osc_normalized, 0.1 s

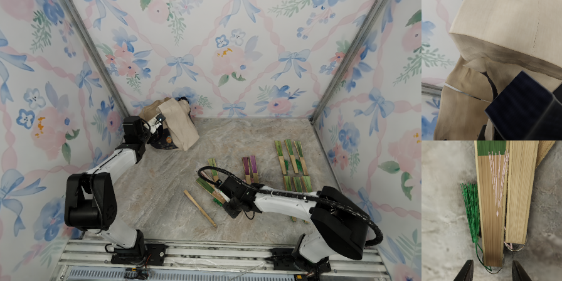R 190 -52 36, 22 24 -95, 73 -68 0, 35. L 500 328 215, 92 6 -39, -27 -62 -74, 6. Camera -94 2 850, 62 4 -78, 3 -100 -3

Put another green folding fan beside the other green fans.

[-0.002, 0.003, -0.016, -0.004, 0.001, 0.000, 0.26, 0.000, 0.000, 0.000, 0.000, 0.000, 0.000, 1.00]
